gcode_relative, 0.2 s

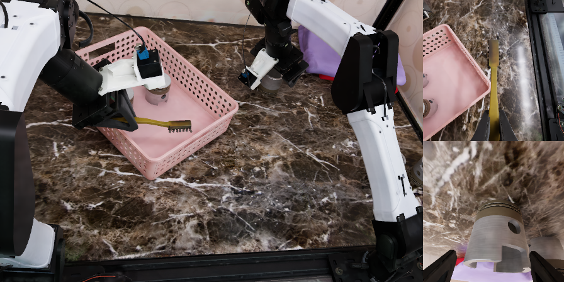R 496 -206 57, 16 -37 -92, 85 52 -6, 83. L 195 170 198, 1 -67 -74, -100 -2 1, 10. Camera -251 195 703, 61 -23 -76, -13 -97 19

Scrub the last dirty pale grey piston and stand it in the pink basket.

T1 G91 G1 X-10.5 Y4.4 Z-18.6 A-3.1 B0.1 C0.4 S83.1
T2 G91 G1 X0.0 Y0.0 Z0.0 A0.0 B0.0 C0.0 S0.0
